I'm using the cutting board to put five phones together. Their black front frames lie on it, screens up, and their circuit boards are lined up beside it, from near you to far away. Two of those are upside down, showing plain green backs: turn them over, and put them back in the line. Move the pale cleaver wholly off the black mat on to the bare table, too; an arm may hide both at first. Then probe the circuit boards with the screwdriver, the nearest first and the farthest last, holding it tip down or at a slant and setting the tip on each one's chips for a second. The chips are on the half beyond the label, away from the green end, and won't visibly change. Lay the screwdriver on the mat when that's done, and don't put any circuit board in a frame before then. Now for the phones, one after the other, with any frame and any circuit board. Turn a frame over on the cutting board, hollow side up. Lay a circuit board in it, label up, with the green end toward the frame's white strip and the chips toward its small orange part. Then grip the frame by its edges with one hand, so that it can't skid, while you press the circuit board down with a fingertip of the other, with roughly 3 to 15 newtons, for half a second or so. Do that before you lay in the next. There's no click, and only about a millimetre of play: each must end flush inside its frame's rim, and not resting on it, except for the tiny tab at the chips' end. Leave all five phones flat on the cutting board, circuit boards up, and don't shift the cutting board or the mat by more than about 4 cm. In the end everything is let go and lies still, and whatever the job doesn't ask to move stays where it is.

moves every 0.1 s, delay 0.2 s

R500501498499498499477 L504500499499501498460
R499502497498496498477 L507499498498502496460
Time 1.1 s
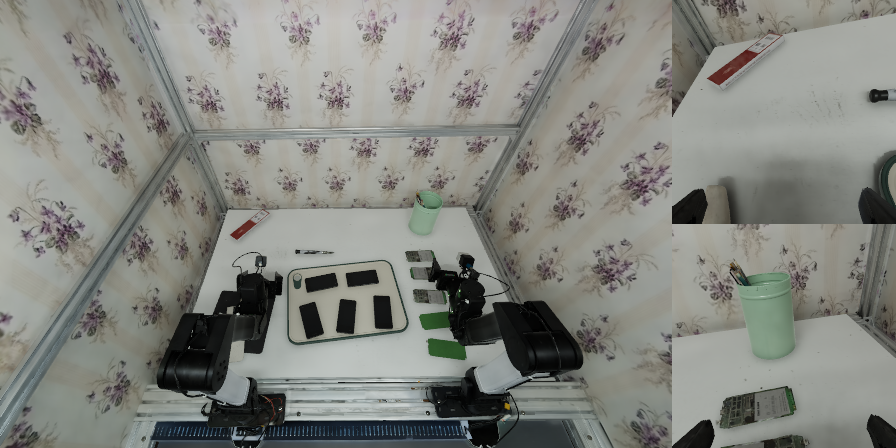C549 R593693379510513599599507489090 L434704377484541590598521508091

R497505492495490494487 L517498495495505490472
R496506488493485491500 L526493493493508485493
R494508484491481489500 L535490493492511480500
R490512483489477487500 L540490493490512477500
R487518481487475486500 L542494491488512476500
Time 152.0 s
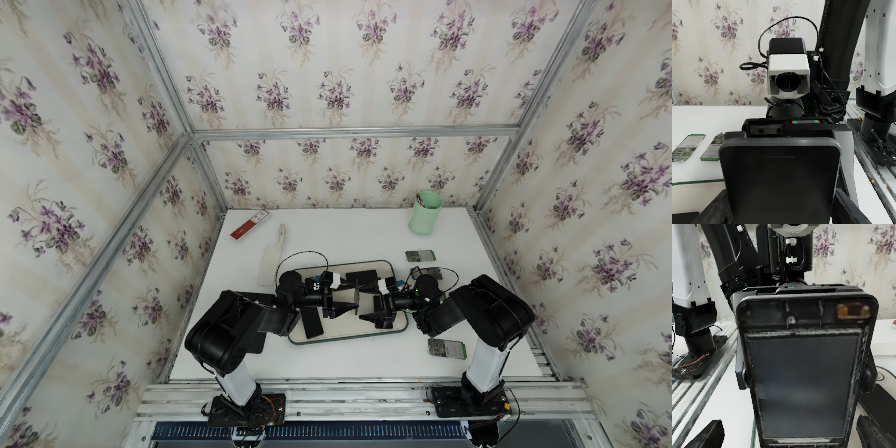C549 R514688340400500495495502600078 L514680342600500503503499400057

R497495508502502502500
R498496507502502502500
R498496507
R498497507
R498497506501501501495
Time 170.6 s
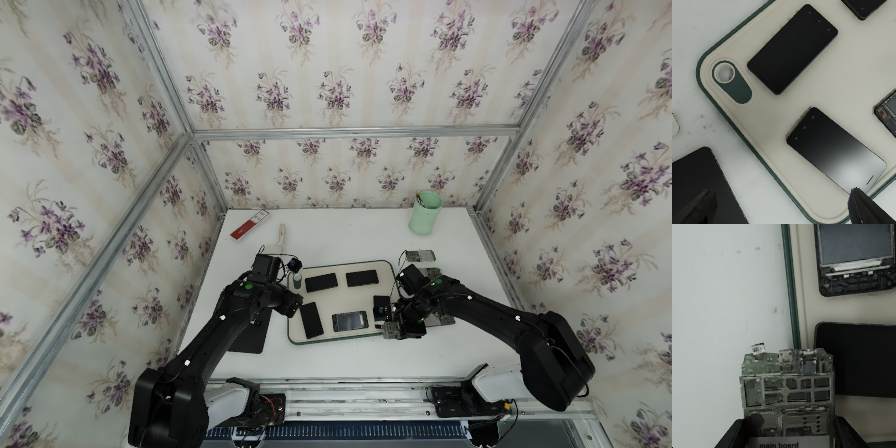C549 R543711329468595496496503600050 L463695349527587541584500445078

R453493516502497503500
R449493518502497504500
R452493517502498504500
R457493515502498503500
R465492511502498503500
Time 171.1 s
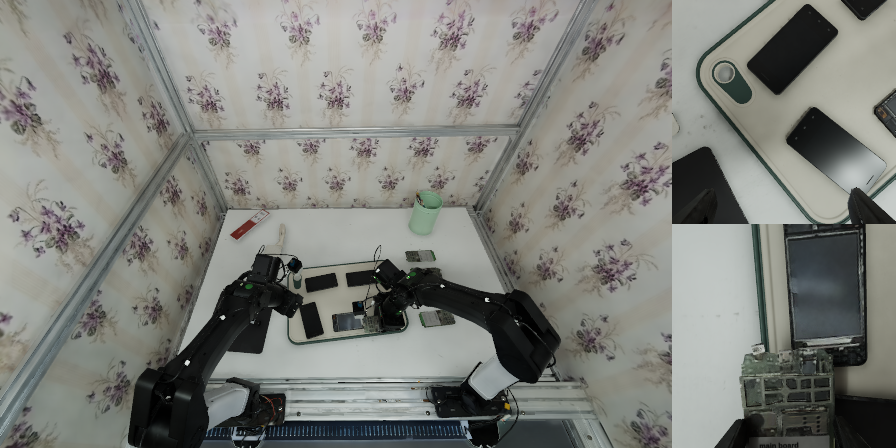C549 R529712335468595495492503600050 L463695349527587541584500445078

R472496509502499503500
R477499507501499503500
R480501506
R480500506502499503500
R481497506502499503500
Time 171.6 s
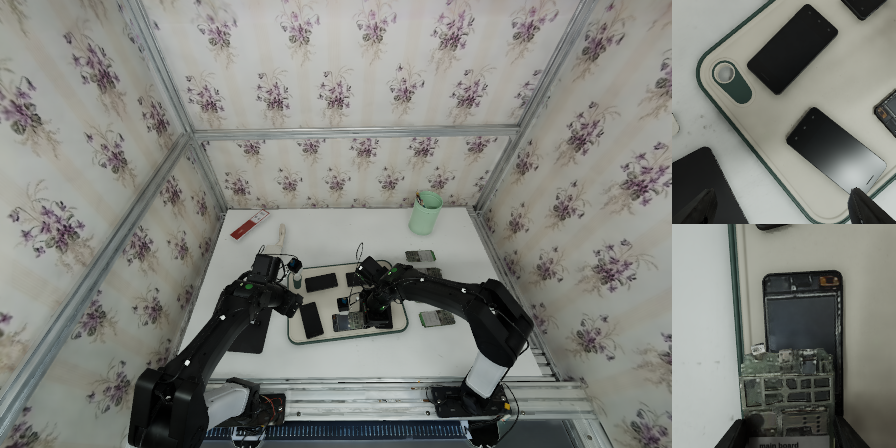C549 R519714338468595494489503599050 L463695349527587541584500445078

R481496506502499503500
R484497506502499503500
R487500504502499503500
R489500503502499503500
R490499502502499503500
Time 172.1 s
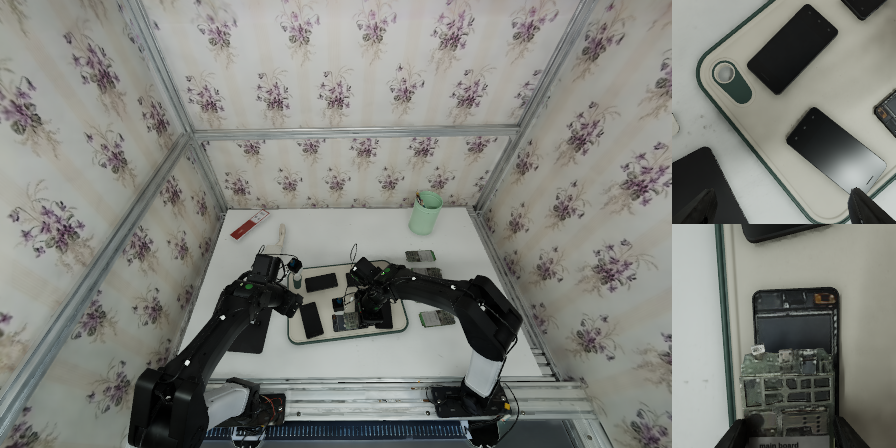C549 R516715339468594494489502599050 L463695349527587541584500445078

R492498501
R493498500
R494499499
R494499498
R495499498
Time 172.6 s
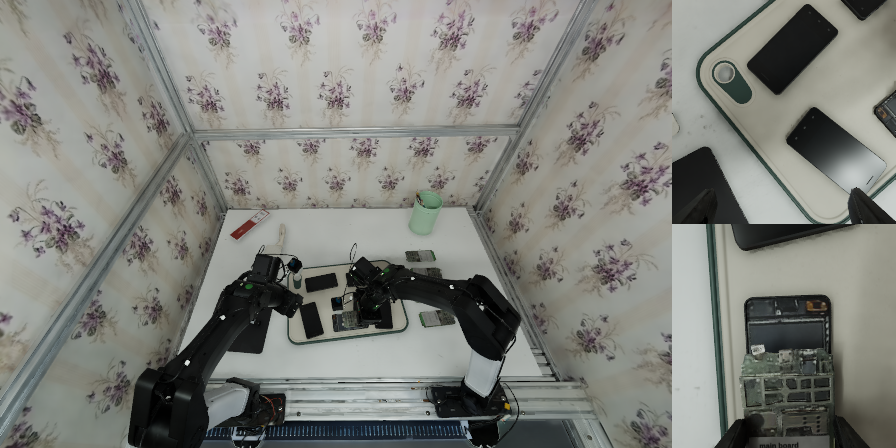C549 R515716340466594495488501599050 L463695349527587541584500445078

R496499499
R498499500
R499499501
hold
R499498500
R499498501
R499498500
R499498500
hold
R499499501
R499498501
R493501500
R489503500
R487506499
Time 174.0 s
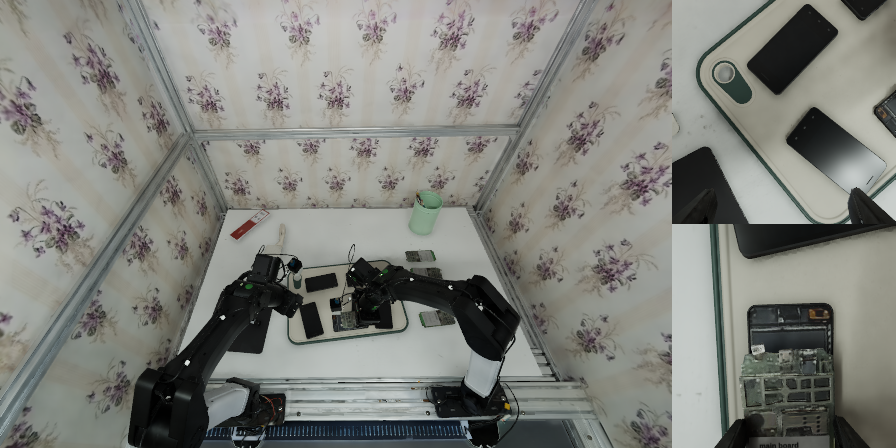C549 R513715340465594496488500599050 L463695349527587541584500445078

R487506499
R489504500
R490503501
R490503501
R490504501
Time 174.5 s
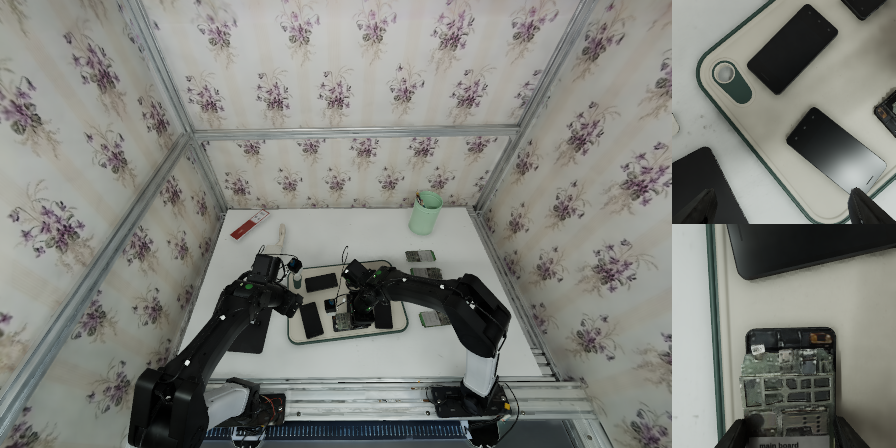C549 R509717340466594495487501599050 L463695349527587541584500445078

R492504501
R495503501
R498501501
R499501502
R499501501
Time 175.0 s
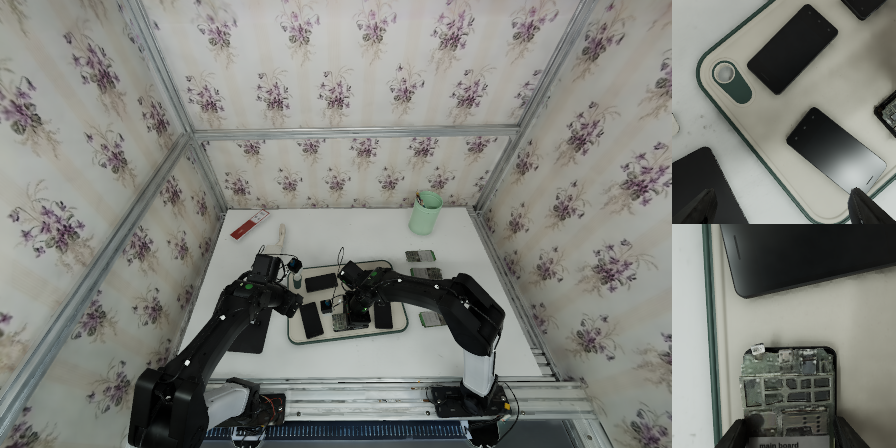C549 R507718339465594494488501599050 L463695349527587541584500445078

R499501501
hold
hold
hold
hold
hold
